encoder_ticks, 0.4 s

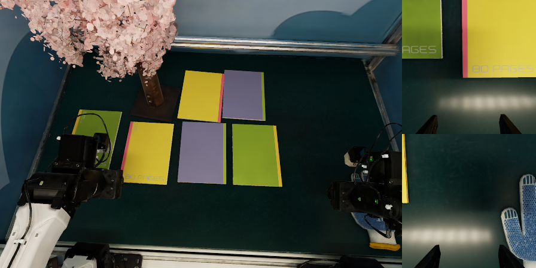R joints -1 54 42 -58 0 0, 201 -306 109, 36 0 -93, 0 -100 0, 61. L joints 0 54 42 -57 1 0, 202 302 110, 36 -2 -93, -2 -100 1, 62. Camera 5 54 781, 46 2 -89, 5 -100 1
2034,2658,2525,1391,2043,2047,61,2043,2665,2530,1404,2064,2044,62

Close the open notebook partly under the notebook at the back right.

2034,2658,2525,1391,2043,2047,61,2041,2666,2529,1402,2059,2038,63
